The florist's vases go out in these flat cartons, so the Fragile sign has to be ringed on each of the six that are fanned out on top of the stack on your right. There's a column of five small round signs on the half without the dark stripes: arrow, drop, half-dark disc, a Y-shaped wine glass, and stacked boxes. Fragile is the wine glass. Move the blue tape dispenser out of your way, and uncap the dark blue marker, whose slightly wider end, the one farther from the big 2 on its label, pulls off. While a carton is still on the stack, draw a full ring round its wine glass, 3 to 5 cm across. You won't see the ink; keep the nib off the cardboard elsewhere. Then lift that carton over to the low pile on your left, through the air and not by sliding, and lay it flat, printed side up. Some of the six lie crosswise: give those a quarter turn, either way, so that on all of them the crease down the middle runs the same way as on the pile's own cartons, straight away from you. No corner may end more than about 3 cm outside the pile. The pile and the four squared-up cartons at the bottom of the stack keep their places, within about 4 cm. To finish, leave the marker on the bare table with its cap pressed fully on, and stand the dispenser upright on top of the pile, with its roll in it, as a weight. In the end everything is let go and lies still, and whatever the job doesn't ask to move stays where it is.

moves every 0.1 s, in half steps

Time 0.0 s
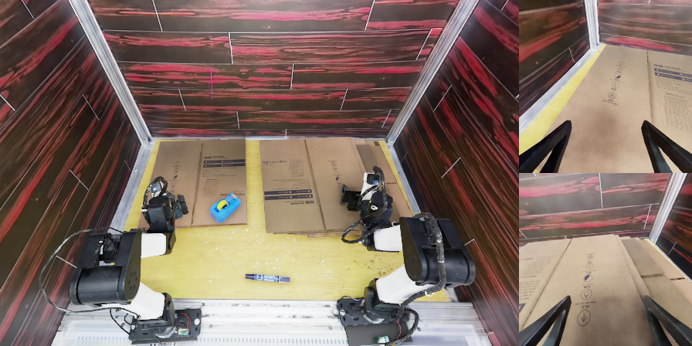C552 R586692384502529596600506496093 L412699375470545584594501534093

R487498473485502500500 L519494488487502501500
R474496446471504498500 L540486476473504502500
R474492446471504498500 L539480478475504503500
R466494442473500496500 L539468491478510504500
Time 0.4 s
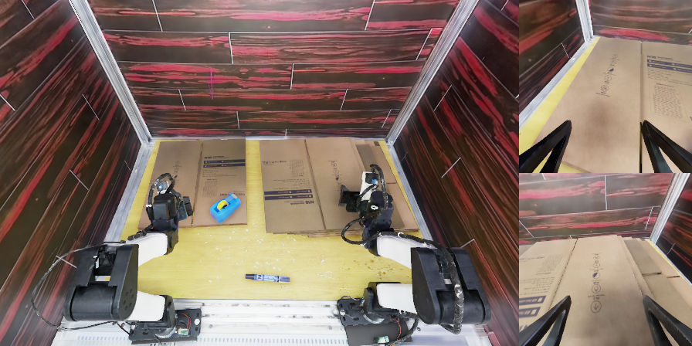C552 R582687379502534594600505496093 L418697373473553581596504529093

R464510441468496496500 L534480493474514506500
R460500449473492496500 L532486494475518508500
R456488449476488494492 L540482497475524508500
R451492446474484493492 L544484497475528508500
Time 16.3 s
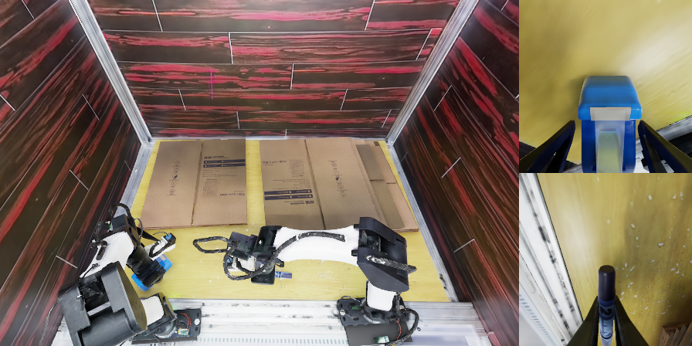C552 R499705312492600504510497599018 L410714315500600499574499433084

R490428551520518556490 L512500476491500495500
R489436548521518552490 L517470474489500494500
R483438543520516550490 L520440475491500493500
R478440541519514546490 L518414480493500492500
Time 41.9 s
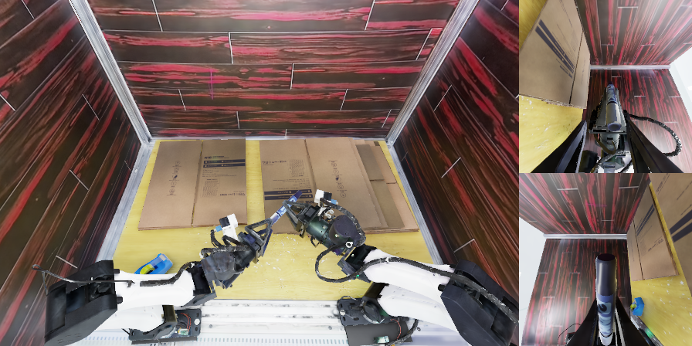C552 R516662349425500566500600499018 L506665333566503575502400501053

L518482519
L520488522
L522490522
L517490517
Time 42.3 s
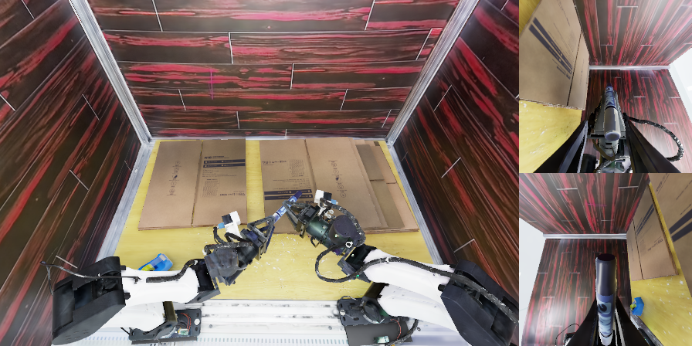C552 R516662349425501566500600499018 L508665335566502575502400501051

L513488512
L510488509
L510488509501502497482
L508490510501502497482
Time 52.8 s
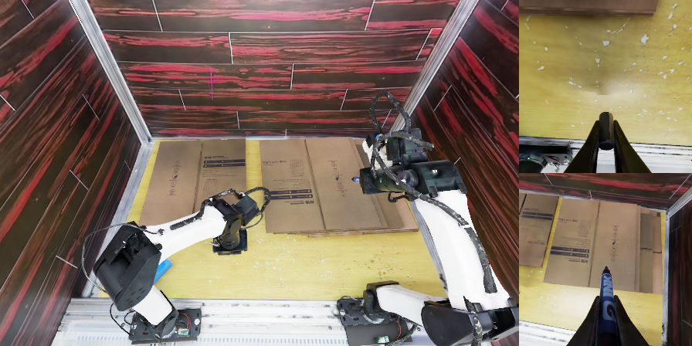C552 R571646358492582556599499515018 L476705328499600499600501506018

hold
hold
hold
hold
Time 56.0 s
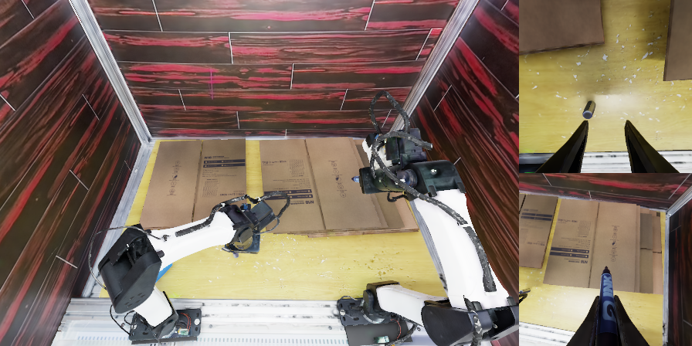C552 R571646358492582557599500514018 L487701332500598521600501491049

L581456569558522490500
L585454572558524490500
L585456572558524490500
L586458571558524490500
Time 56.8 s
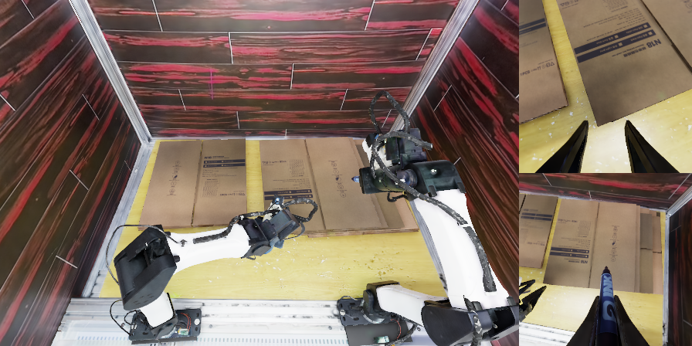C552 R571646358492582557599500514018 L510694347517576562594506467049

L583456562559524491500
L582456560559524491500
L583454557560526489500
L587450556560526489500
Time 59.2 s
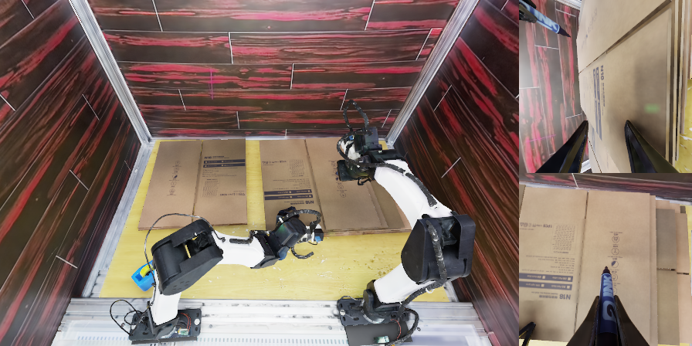C552 R570676388495586551599500511018 L527696358533544583498589454049

R511518534503506501490 L500526494496504501500
R513518532 L500526494495504504500
R511510528503506501490 L500528494495504504500
R512504525503506501490 L500530494495504504500
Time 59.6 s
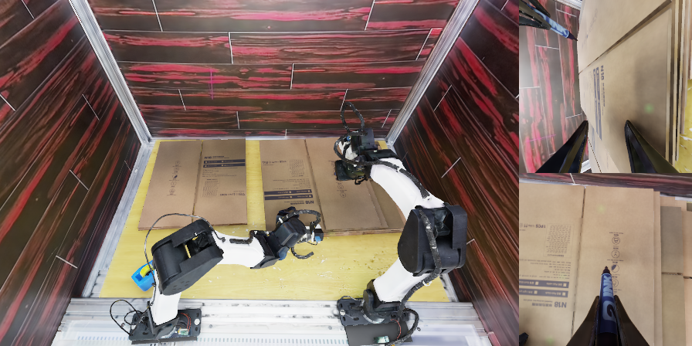C552 R570681391495586550599500511018 L527696358533544583498589454049

R511504523 L499530492495506504500
R512502525 L499532492493506505500
R513498527503506501490 L499532492494506507500
R512494525504506500490 L497534493494506507500
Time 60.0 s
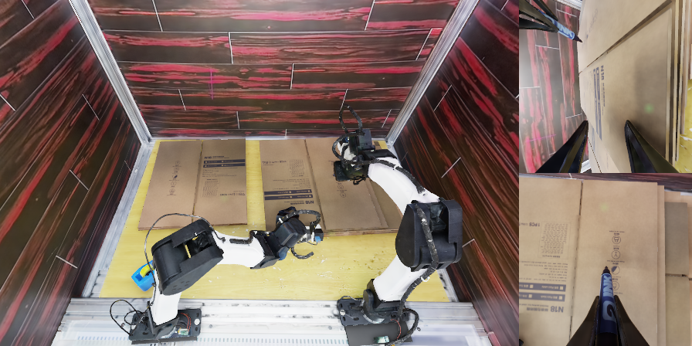C552 R571684392495587548599500510018 L527696358533544583498589454049

R511490522504504500490 L497534493494506507500
R511484517505504502490 L497534493494506507500
R511482517505504502490 L497534493494504507500
R511484517506504500490 L497534493493504505500
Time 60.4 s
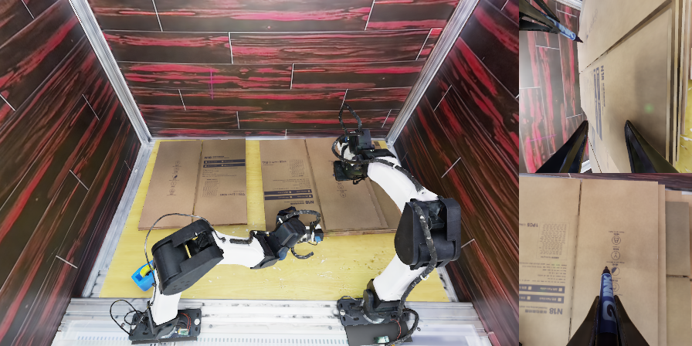C552 R571684393495587548600500510018 L527696358533544584498589454049

R511484517506504500490 L497532493494504507500
R509488512 L496532491494504507500
R507492508 L496532491492504507500
R504496505 L494532491492504507500
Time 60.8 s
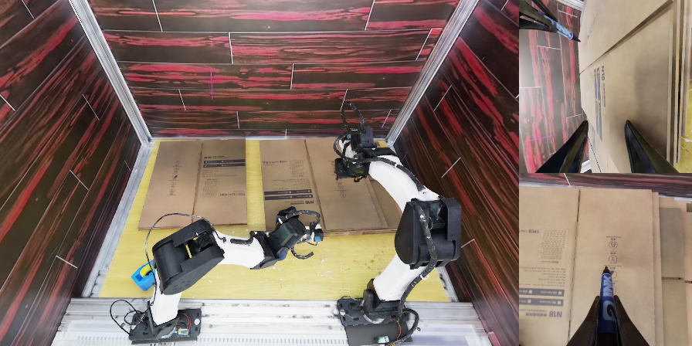C552 R572682395496586550600500509018 L527696359533543584499589455049

L494532491492504507500
L496532491492504507500
L496530491492504507500
L496530491492504507500
L496530491492504507500
L494530491492504507500
R504512500496502501490 L496530491492504507500
R509522501494502500490 L496530491492504507500
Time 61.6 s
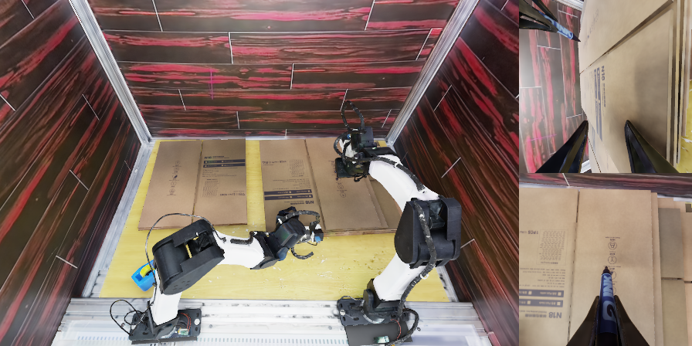C552 R572683395496587550600500508018 L527697359533543584499589455049

R516530496492504501490 L496530491492504507500
R517530493491504499490 L495530493492504507500
R520524492494506500490 L496530491492504507500
R523524493494506500490 L496530491492504507500
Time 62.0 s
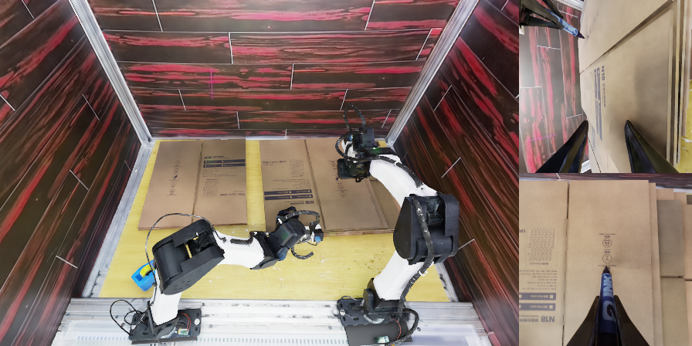C552 R575686396498588548600500505018 L527697359533543584499589455049

R525522499494506500490 L496530491492504507500
R526520505494506500490 L494530491492504507500
R518516512496504500490 L496530491492504507500
R513510521498504501490 L496530491492504507500
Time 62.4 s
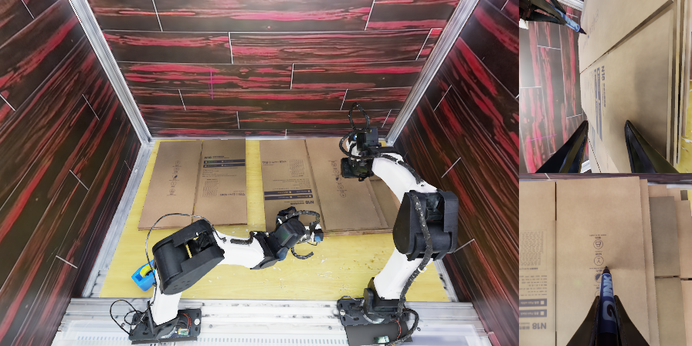C552 R579687398499588547600500501018 L527696359534543584499589455049

R505510524 L494530491492504507500
R499510524498500501490 L496530491492504507500
R489510522498496501490 L496530491492504507500
R481510518 L496530491492504507500
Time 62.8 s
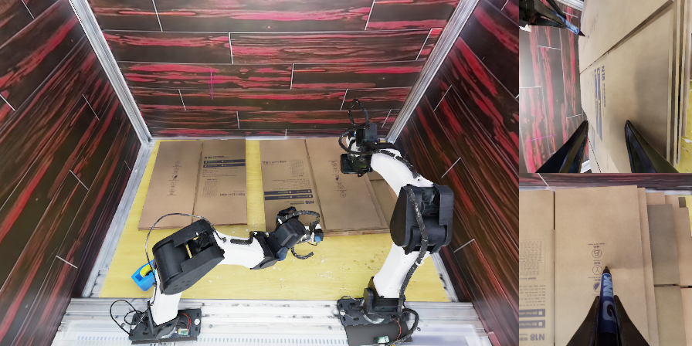C552 R580687402499588548600500501018 L527696359534543584499589455049

R472510511497492499490 L496530491492504507500
R466510507497492499490 L494530491492504507500
R458510497497488499490 L494530491492504507500
R454508493496488501490 L496530491492504507500
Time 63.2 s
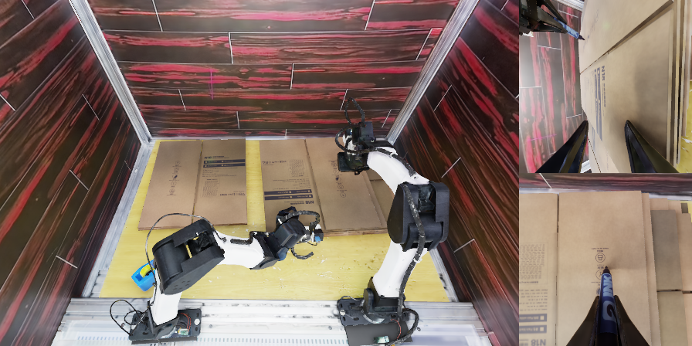C552 R577687404500587549600499503018 L527696359534543584499589455049

R455508484496488501490 L496530491492504507500
R458506476496488501490 L494530491492504507500
R465506467496490501490 L496530491492504507500
R473506459494492502490 L496530491492504507500
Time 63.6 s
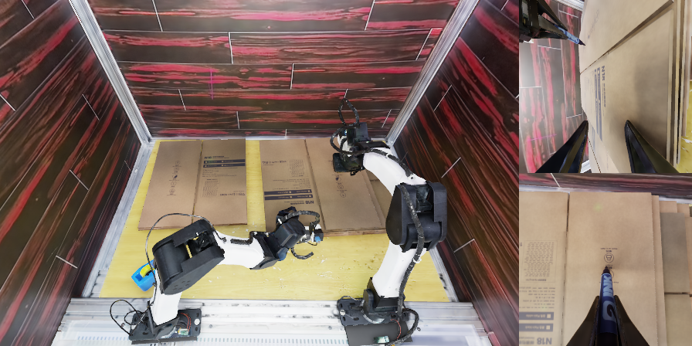C552 R573687404498587549600499506018 L527696359534543584499589455049

R479504448494494502490 L496530491492504507500
R486502443492494501490 L496530491492504507500
R497502443492496501490 L496530491492504507500
R504502447492498501490 L496530491492504507500
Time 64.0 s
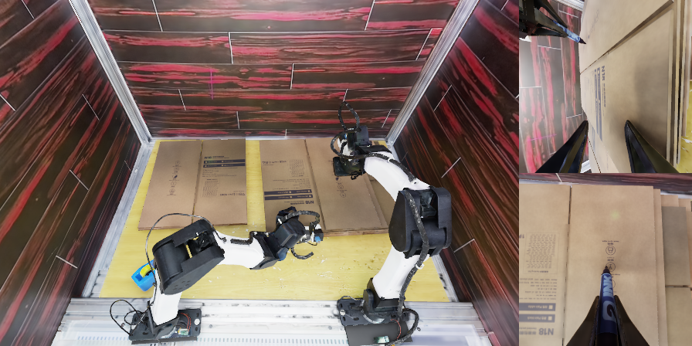C552 R573687399498587549600499507018 L527696359534543584499589455049

R514504454493502503490 L496530491492504507500
R518504458493504503490 L494530491492504507500
R527504470494506502490 L496530491492504507500
R530504477494506502490 L496530491492504507500
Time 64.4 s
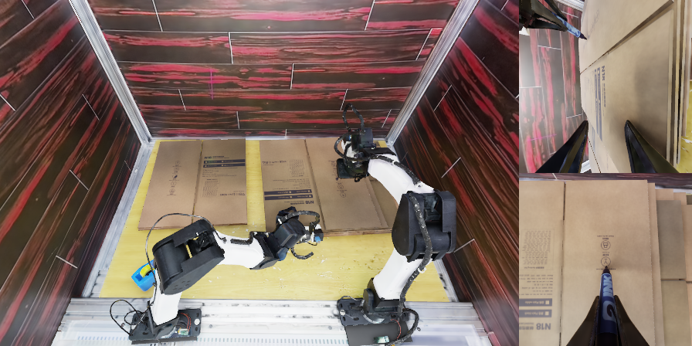C552 R576687397499588548600499504018 L527696359534543584499589455049

R525502488494506502490 L496530491492504507500
R521502494496504501490 L496530491490504508500
R513494506498502501490 L494530491490504508500
R509486518502502499490 L496530491490504508500
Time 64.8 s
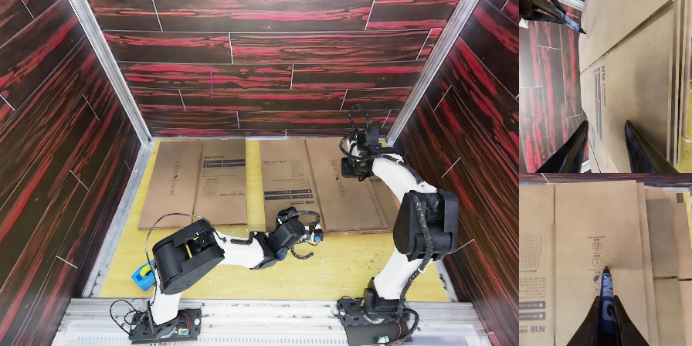C552 R580686398500587549600500500018 L527696359534543584499589455049

R502472516506500500490 L500500494493504505500
R499462507507498501490 L502470495494504502500
R496436491 L487452490498502501500
R497406482 L476434482500500496500
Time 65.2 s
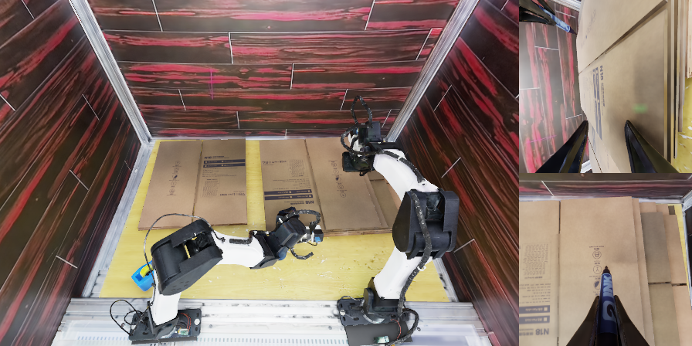C552 R580681401500586552600500500018 L526697358533546583496588453049

R493402460503496501490 L451434470506498493507
R489414435502494499490 L436434463510494487507
R486436417498492501490 L433434462513492484500
R482450412496492501490 L434434464517490483505
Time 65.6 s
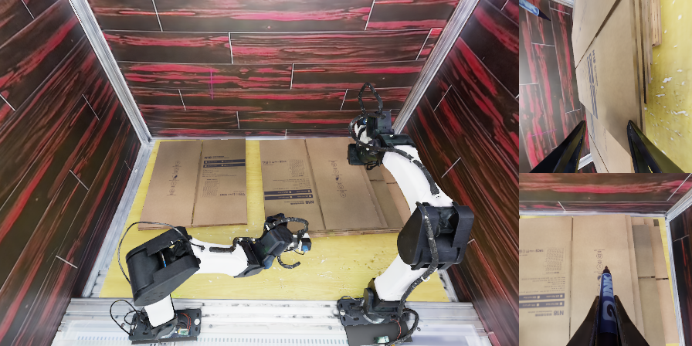C552 R580666396500583556600500500018 L515696350533548582492587452056

R480466407494490500490 L433434467518488480505
R479476403492488501490 L431432467520488479500
R474476403494486500490 L429432468519488477505
R470474404494486500490 L435420472523486471505
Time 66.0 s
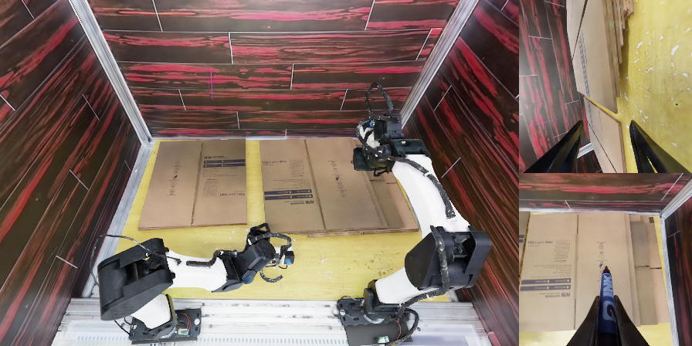C552 R579659385499582557600500502018 L501698341530548583489588453063

R468474405494484500490 L440410474524486469500
R468474403494484500490 L468414489522486468500
R470478402494484500490 L489420504520486468500
R471482406494486500490 L504430516515488473500
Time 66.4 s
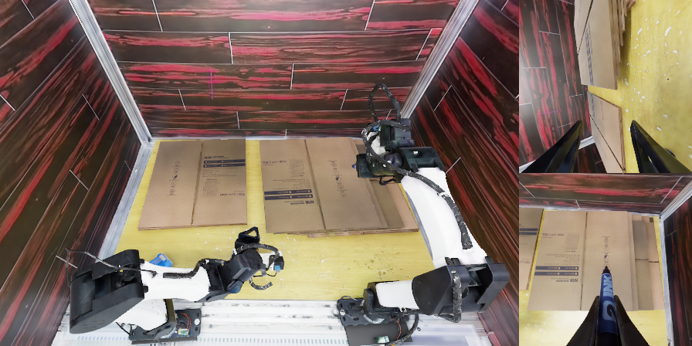C552 R576651374497581559600499506018 L494694337530543585493590457064

R477494427492488501490 L506436515514490475500
R481500436491490499490 L508436514513490473500
R482504445489490500490 L508436514513490473500
R482502445492490501490 L509440512512492476500
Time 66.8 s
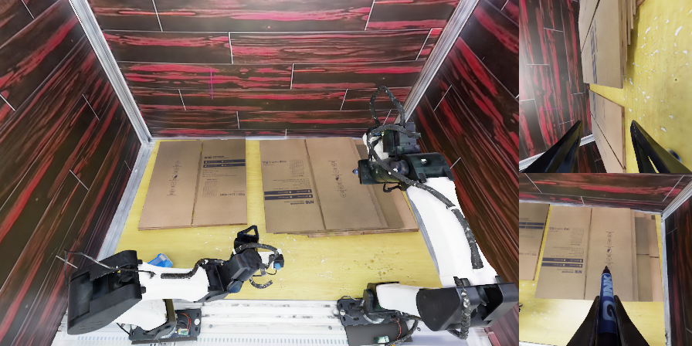C552 R574649367495581558600499509018 L494692338529540587498591459064

R484496448494490500490 L510452509510496481500
R484494455496492501490 L511468506506498487500
R484496459496492501490 L510484503504500494500
R485496463496492501490 L507490501
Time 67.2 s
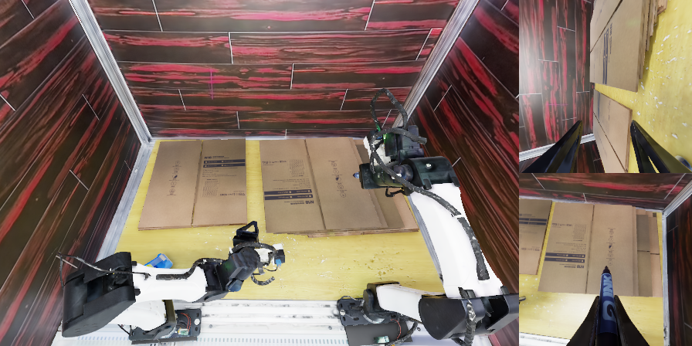C552 R573648363494582557599500510018 L495687339530534589505593463064

R488494464498492501490 L504496500
R488492464498492501490
R487492468498492501490
R487494473498492501490
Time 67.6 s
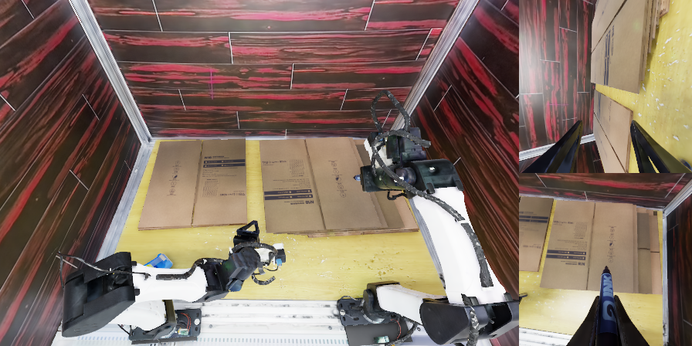C552 R573647360494582557599500511018 L495686339530534589506593463064

R487496479498494501490
R488496481500494500490
R489494483
R491494484
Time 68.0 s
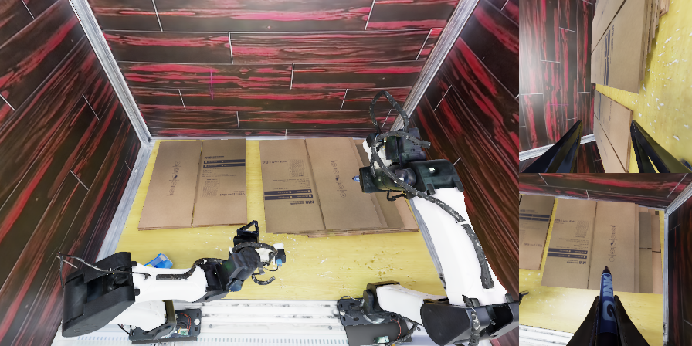C552 R572647359493582556599500512018 L495686339530534589505593463064

R495496487
R496498491
R499502496
R497502499
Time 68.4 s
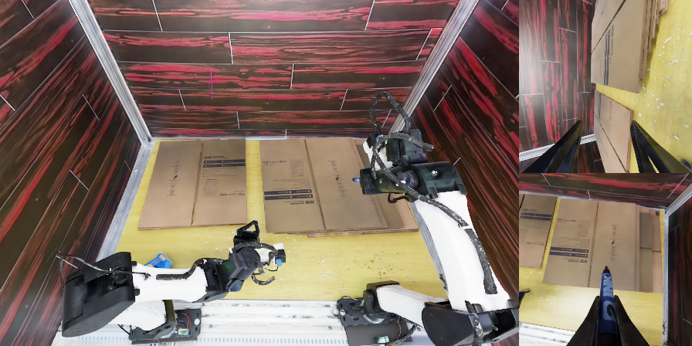C552 R572646358493582557599500513018 L495686339530534589505593463064

hold
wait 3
L510516509511490496500
L520528518525478492500
L524552523526478500500
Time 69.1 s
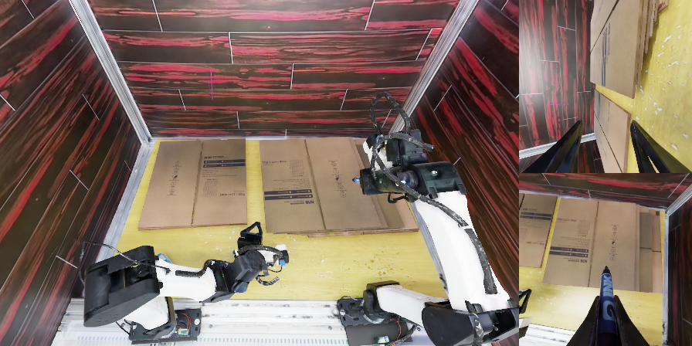C552 R572646358493582556599499514018 L498693340526532591502594466064

L522552522525480503500
L520532524523482499500
L523512525517488495500
L519504527510494498500
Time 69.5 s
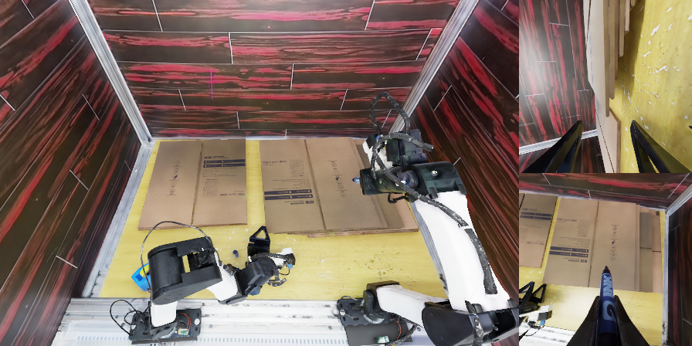C552 R572646358493582556599499514018 L502703344520526594499596474064

L512492530506496498500
L509494533
L504504537
L505510535
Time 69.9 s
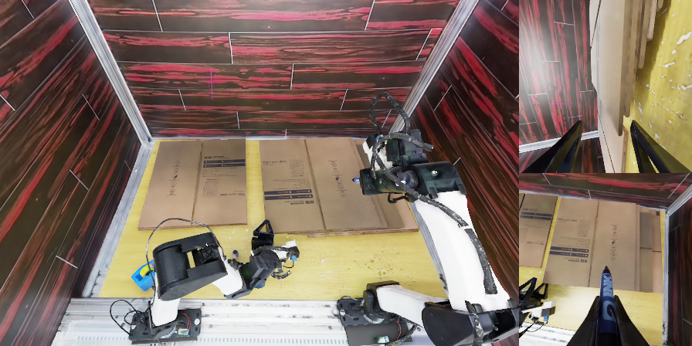C552 R572646358493582556599500514018 L505701349519524595501597476064

L504514533
L506516532498500505500
L503488523500500504500
L499462513503498501500
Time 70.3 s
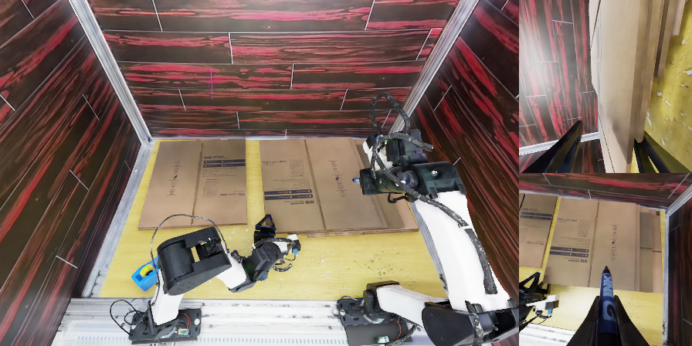C552 R572646358493582556599500514018 L506700353518524595500597476064

L497454503511498500480
L498448501519498494480
L497460497524498495469
L491468495526496494479
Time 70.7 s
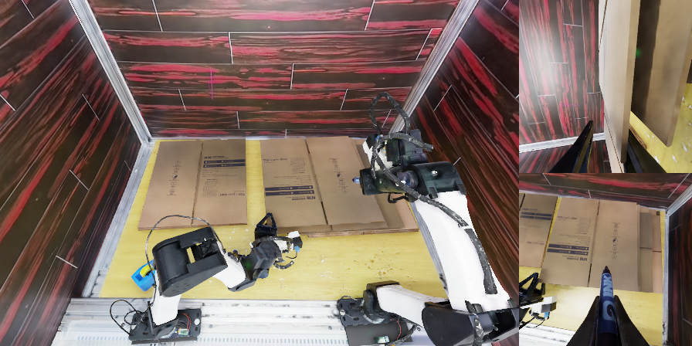C552 R572646358493582556599500514018 L507694354519516597502599483030

L486488491521496498472
L484500487518496501482
L484512487509496507486
L485522489502496510494
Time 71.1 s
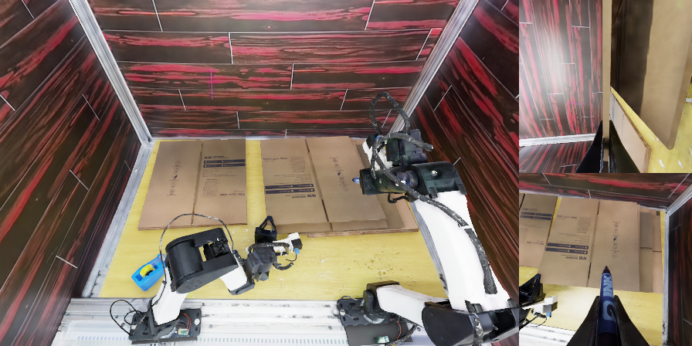C552 R572646358493582556599500514018 L507694354519509598500600490005

L483488490498498512495
L484456491496502512495
L454438499496504510495
L429430507496506506495
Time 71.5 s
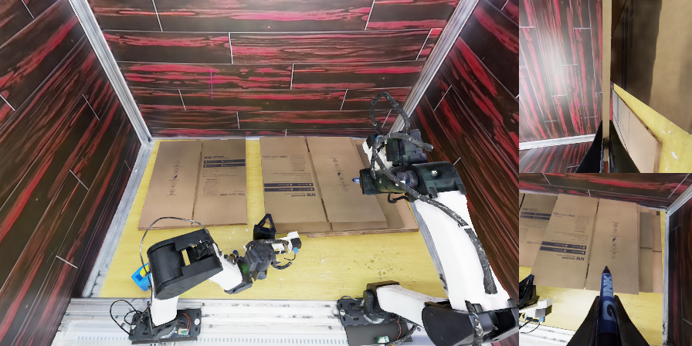C552 R572646358493582556599500514018 L504687353520511597495599489005

L415448513496508500495
L409460519497504497495
L423470513497506497495
L430472508496510495495
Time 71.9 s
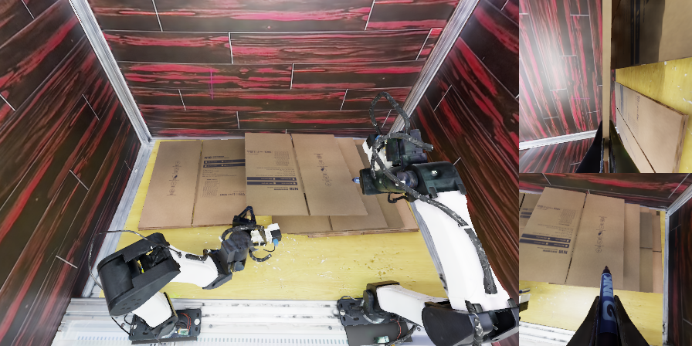C552 R572646358493582556599500514018 L489682357519515597492599486005

L430470508497512493495
L431470506499510492495
L429474505499510492495
L430478502499512492495
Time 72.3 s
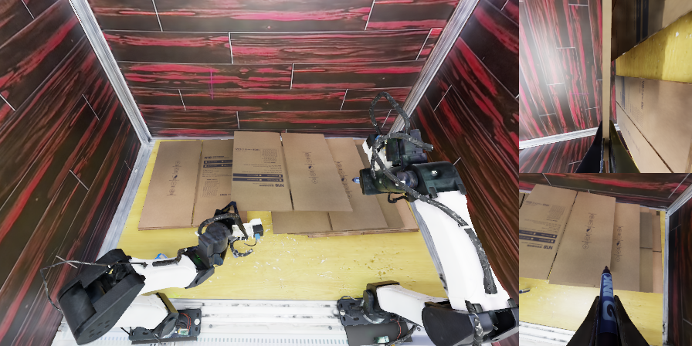C552 R572646358493582556599500514018 L475678359520518596493598484005

L435478500499514492495
L436478497501514491495
L438478495500516489495
L441480491502516488495
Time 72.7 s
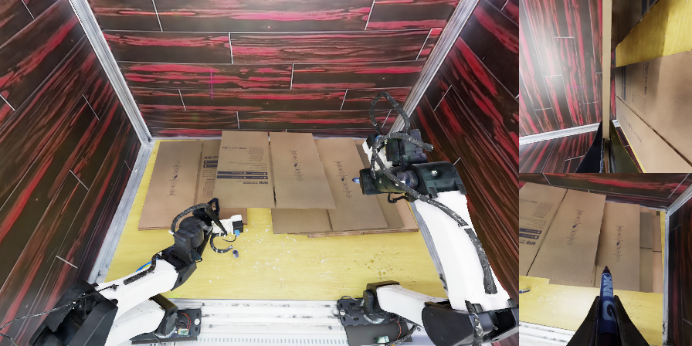C552 R572646358493582556599500514018 L461676361521519596494598482005

L441480491504516490495
L442478491505518491495
L446478489507520491495
L444476490508518493495
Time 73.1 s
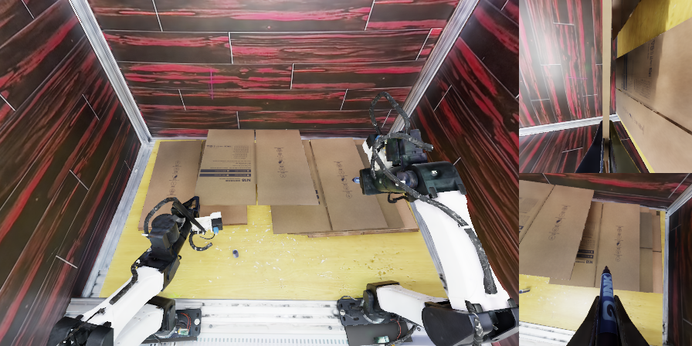C552 R572646358493582556599500514018 L446674362521519596497598481005

L449476490510520494495
L448478493511520496495
L475478493511518496495
L477478496510518498495
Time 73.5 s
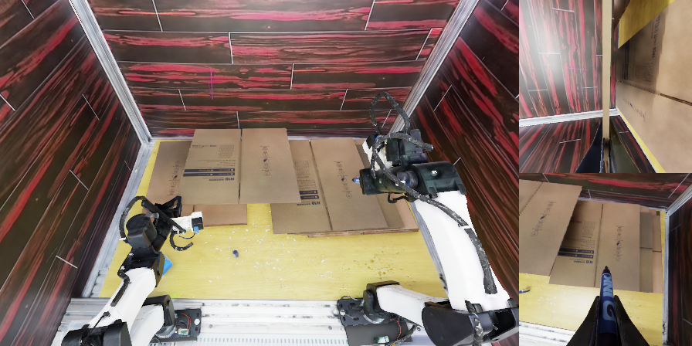C552 R572646358493582556599500514018 L434674361522519596499598481005

L466474501512516497495
L443470503513514499495
L453460506515508500495
L458450508519512503495
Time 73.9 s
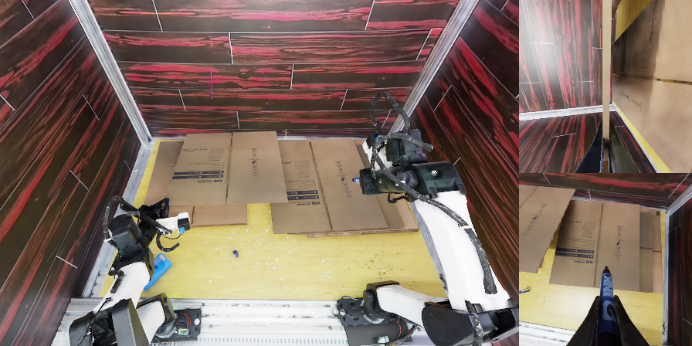C552 R572646358493582556599500514018 L423676362521521596501598479005

L455454507517514504495
L440464507514514503495
L452468504512510504495
L458470502512510502495
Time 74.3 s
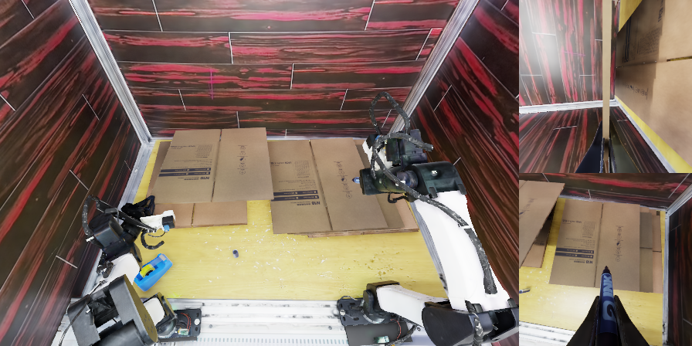C552 R572646358493582556599500514018 L411674363520520596501598480005

L452472500510510503495
L440478500507508501495
L444480499507504501495
L456484498504504500495
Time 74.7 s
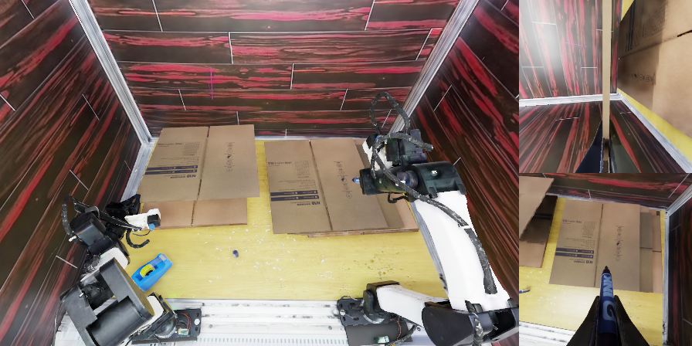C552 R572646358493582556599500514018 L400673363518518597500598481005

L468486496504508499495
L469488497503508497495
L473490496501506497495
L481494497500506496495
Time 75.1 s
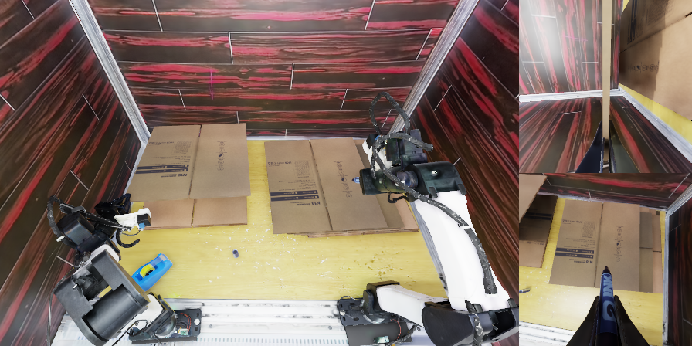C552 R572646358493582556599500514018 L393672363516518597499598482005

L490496496500506496495
L490496497500506494495
L492498497500506494495
L490496497501506493495
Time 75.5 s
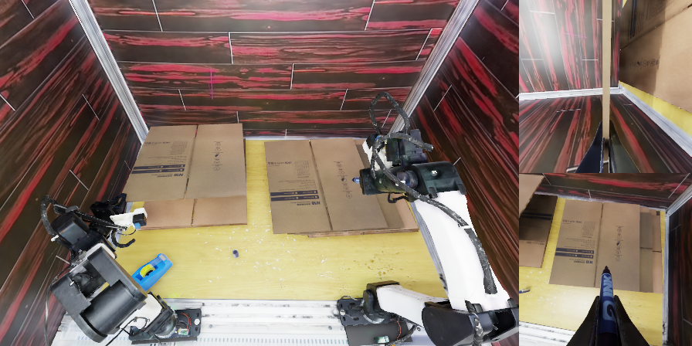C552 R572646358493582556599500514018 L390672363516518597499598482005

L492496497501506493495
L497496497502506495495
L499492498502506495495
L503492497502508495495
